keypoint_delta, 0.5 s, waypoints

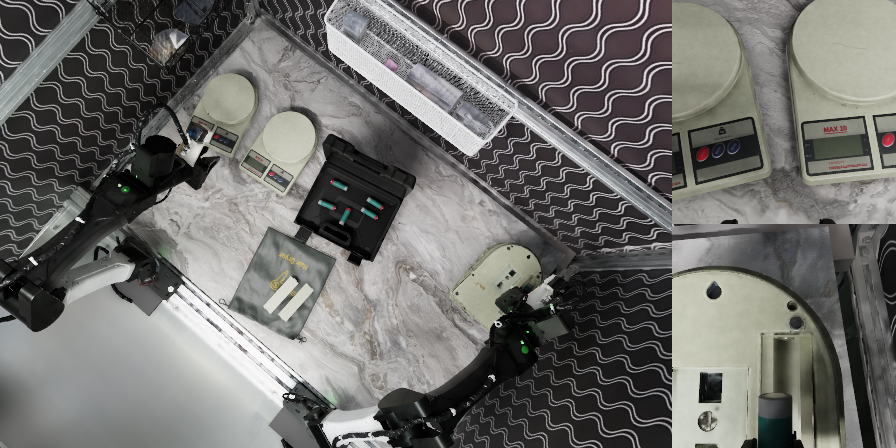R 456 984 -44, 44 79 42, 70 0 -72, 14. L -309 944 291, 44 71 55, 78 0 -63, 35. Camera 1096, 0 99 13, 100 0 0

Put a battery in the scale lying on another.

R522515514505498496496498507 L500500500504500497497500503
